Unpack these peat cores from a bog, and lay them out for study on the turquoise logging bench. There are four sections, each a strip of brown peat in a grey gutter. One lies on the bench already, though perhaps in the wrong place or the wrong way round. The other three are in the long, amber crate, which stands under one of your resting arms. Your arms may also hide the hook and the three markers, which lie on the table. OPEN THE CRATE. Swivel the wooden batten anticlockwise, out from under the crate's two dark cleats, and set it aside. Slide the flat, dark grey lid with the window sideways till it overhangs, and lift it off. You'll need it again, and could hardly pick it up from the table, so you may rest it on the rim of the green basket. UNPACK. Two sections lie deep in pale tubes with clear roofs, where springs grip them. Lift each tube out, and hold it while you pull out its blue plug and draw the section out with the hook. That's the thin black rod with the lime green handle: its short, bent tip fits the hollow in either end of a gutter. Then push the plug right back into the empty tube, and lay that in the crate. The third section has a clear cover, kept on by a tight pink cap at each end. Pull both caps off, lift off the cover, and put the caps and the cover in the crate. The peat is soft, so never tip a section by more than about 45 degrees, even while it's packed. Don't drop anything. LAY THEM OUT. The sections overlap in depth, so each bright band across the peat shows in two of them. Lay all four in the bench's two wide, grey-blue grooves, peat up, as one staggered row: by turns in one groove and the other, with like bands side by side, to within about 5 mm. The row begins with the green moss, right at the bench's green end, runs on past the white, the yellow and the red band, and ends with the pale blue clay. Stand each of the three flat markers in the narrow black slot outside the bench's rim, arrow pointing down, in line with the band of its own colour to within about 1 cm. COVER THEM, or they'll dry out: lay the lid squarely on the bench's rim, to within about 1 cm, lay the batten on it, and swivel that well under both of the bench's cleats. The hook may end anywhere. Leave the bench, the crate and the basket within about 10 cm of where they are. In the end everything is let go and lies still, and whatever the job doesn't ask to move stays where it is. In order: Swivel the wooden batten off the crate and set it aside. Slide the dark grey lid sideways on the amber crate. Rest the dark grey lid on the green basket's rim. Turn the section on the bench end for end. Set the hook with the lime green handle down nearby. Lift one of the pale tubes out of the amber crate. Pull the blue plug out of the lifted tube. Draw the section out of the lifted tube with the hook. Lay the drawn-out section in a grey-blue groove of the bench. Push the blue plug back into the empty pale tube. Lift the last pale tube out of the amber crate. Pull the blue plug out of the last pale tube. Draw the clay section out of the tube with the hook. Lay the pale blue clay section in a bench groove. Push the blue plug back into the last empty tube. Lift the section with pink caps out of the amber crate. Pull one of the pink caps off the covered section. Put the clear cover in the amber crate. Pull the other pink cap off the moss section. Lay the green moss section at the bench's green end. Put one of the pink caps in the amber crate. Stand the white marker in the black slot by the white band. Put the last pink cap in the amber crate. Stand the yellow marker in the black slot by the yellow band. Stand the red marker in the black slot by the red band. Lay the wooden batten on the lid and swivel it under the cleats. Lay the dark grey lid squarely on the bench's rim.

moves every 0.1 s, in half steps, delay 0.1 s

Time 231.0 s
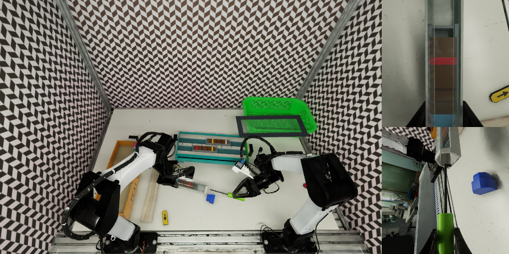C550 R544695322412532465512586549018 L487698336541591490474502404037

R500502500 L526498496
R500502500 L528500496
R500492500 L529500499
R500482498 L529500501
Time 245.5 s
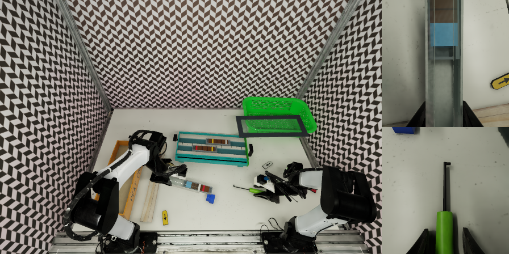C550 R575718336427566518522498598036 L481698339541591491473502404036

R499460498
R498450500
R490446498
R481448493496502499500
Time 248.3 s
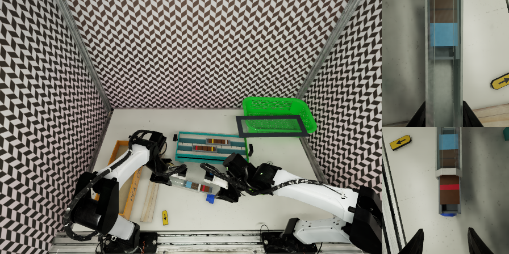C550 R527691325449585511525502597048 L481698339541591491473502404036

R463476516509502512500
R466474515509500512500
R470472514509500512500
R472472514509500512500
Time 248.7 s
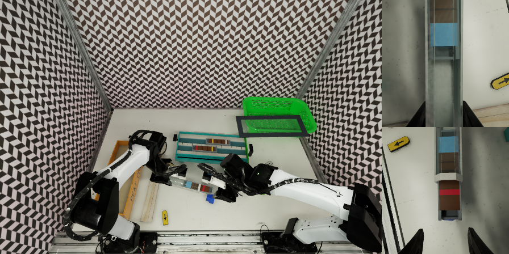C550 R526692326449585511525502597048 L481698339541591491473502404036

R473474512507500512500
R474474513507500512500
R477476511506500510500
R484482508504500507500
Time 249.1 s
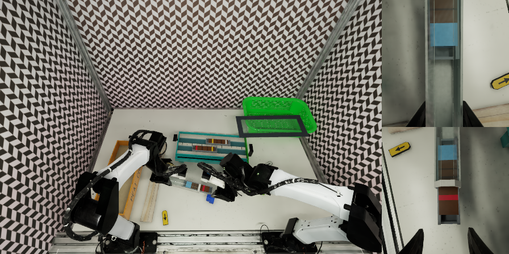C550 R524690326447584513525501597048 L481698339541591491473502404036

R491492504
hold
hold
R502504499
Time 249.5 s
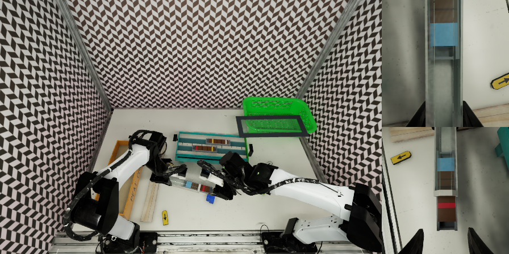C550 R522688327444582515525500597048 L481698339541591491473502404036

R502504499
R502504499
R502502499
R502502499
R502502499
R502502499
R502502499
R502502499
R502502499
R502502499
R502502499
hold
R502502499
R502502499
R494510501
R487520503
R480526506
R477526509
R479520510
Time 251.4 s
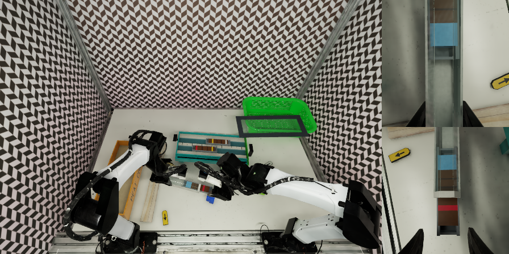C550 R521692327446583513525501597048 L481698339541591491473502404036

R482516508
R482514506
R484516507
R485516505
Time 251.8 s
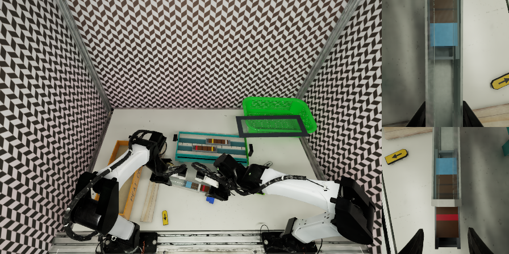C550 R518694328446583514525500597048 L481698339541591491473502404036

R486516505
R491510504
R493506503
R495504503
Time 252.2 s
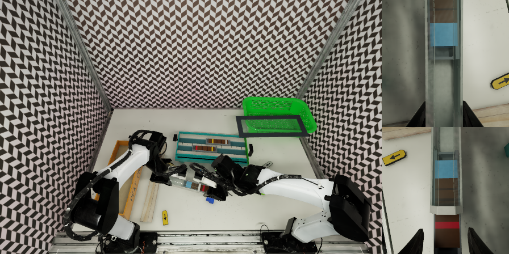C550 R517696329445583514525500597048 L481698339541591491473502404036

R498506501
R498506501
R498506501
R498504501
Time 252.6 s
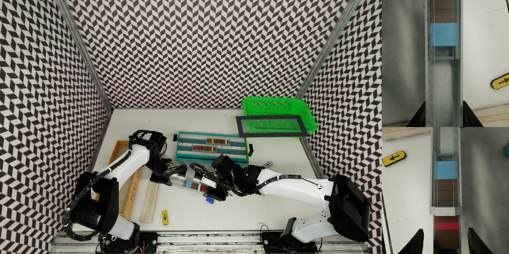C550 R517696329445582514525500597048 L481698339541591491473502404036

hold
hold
hold
hold
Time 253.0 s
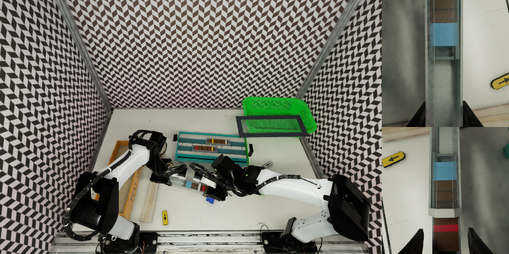C550 R516696329445582515525500597048 L481698339541591491473502404036

hold
R500500498500500498470
R500500498500500498470
R502500499500500498483
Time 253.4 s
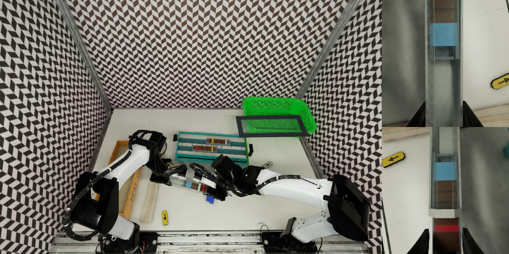C550 R516696329445582515525500597032 L481698339541591491473502404036

R502500500500500500489
R502500500500500500489
R502500500500500500489
L496500499
L494500501
L487500501
L483500504
L476500505
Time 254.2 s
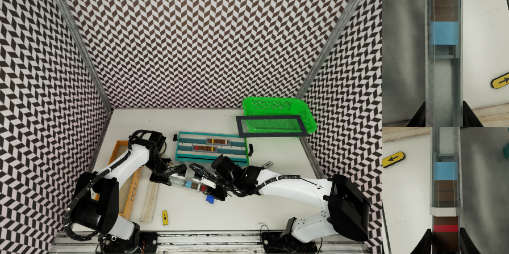C550 R516696329445582515526500597030 L480698339541591491474502404036

L470500505
L463498510
L456498510
L452498513
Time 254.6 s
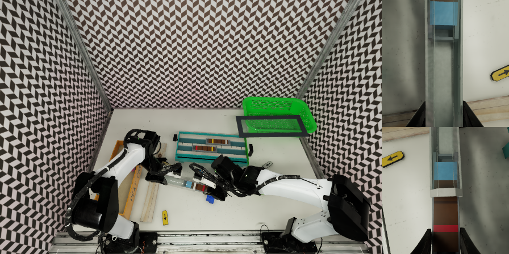C550 R516696329445582515526499597030 L475698340541591491475502403036

L452498513
L465498508502506500490
L471498508502506500490
R499498496 L474498506502506500490
